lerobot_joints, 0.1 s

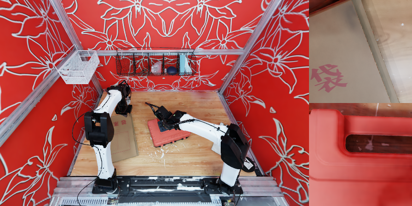R joints 49 110 86 -44 13 26, 325 2 98, 41 12 -91, 34 -94 3, 0. L joints -4 120 108 -78 0 2, 401 270 106, 0 0 -100, -11 -99 0, 0. Camera -59 63 787, 65 1 -76, 0 -100 -1
{"right_j1.pos": 49.2, "right_j2.pos": 109.9, "right_j3.pos": 86.3, "right_j4.pos": -43.8, "right_j5.pos": 13.3, "right_j6.pos": 25.8, "right_grip.pos": 0, "left_j1.pos": -3.8, "left_j2.pos": 120.1, "left_j3.pos": 107.7, "left_j4.pos": -77.7, "left_j5.pos": -0.3, "left_j6.pos": 1.5, "left_grip.pos": 0}

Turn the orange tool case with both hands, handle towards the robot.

{"right_j1.pos": 45.9, "right_j2.pos": 104.2, "right_j3.pos": 82.2, "right_j4.pos": -50.6, "right_j5.pos": 7.4, "right_j6.pos": 19.9, "right_grip.pos": 0, "left_j1.pos": -8.9, "left_j2.pos": 123.1, "left_j3.pos": 110.9, "left_j4.pos": -76.9, "left_j5.pos": 0.0, "left_j6.pos": 1.4, "left_grip.pos": 0}
